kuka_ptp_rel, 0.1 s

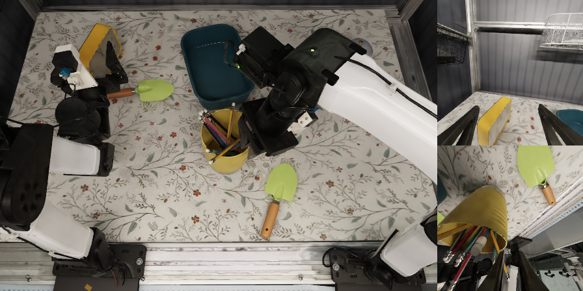R joints 45 103 99 -80 -19 110, 205 -15 190, -18 30 -94, -89 -46 2, 24. L joints -1 100 24 87 -12 -2, 419 332 202, 97 19 18, 17 -98 8, 93. Camera 0 37 726, 37 1 -93, 2 -100 -1

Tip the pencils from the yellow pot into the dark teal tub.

R: PTP_REL {A1 0.20, A2 -0.13, A3 -0.93, A4 1.02, A5 -0.05, A6 0.21}
